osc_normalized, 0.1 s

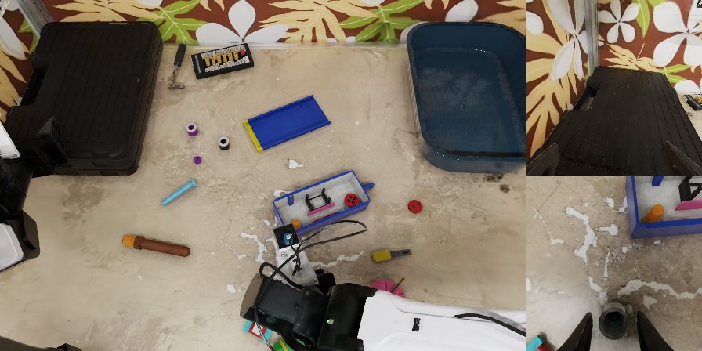R 172 3 31, 47 17 -86, 33 -94 0, 41. L 403 467 150, 97 17 -17, 18 -98 5, 93. Camera 18 24 703, 47 5 -88, 3 -100 -4

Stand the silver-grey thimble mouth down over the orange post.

[0.000, 0.000, 0.000, 0.009, 0.000, 0.005, 0.58, 0.000, 0.000, 0.000, 0.000, 0.000, 0.000, -1.00]
